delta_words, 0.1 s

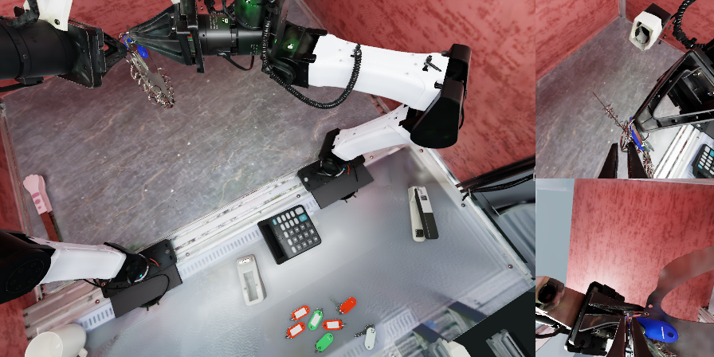R -196 286 314, -98 -15 -13, -16 98 9, 2. L -231 288 291, 27 69 68, 93 0 -37, 7. Camera 714, -2 95 30, 100 2 0

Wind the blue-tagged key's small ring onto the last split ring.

R left 1 down 5 away 2 tipnear 1 cw 1 tipright 1 close 2 L right 1 up 2 near 1 tipaway 0 open 1
